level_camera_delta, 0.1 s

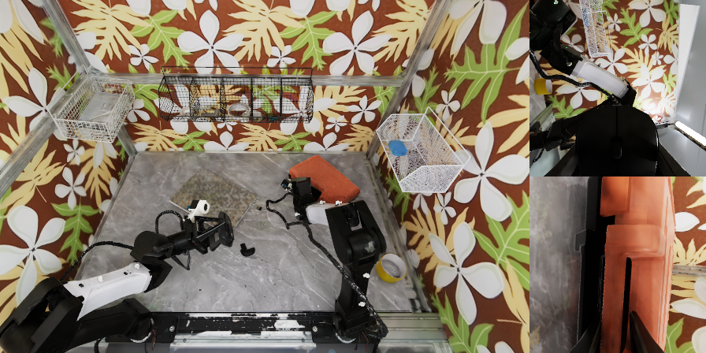R 196 830 592, 34 56 76, 44 -80 40, 25. L -103 607 318, 94 -26 23, -26 -97 -4, 57. Camera 882, 1 78 63, 100 -1 0

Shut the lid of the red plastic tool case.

R497476486491502520499 L500500500500500500474
